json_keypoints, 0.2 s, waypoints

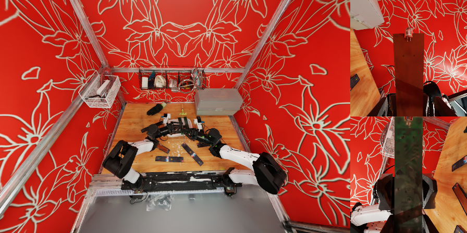R 257 -10 249, 38 92 4, 30 -9 -95, 30. L 296 7 262, 28 -95 17, -31 8 95, 52. Camera -106 68 851, 63 -3 -78, -3 -100 2
{"right": {"points": [211.7, -120.5, 244.8, 249.9, -7.4, 272.7, 264.9, -11.8, 225.5]}, "left": {"points": [262.5, 120.5, 241.6, 284.5, 9.7, 295.9, 306.9, 4.2, 227.2]}}

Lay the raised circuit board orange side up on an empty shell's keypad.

{"right": {"points": [211.7, -120.5, 244.8, 251.4, -7.9, 267.3, 263.0, -11.3, 230.8]}, "left": {"points": [262.3, 120.5, 241.5, 284.5, 9.7, 295.1, 306.4, 4.2, 228.5]}}
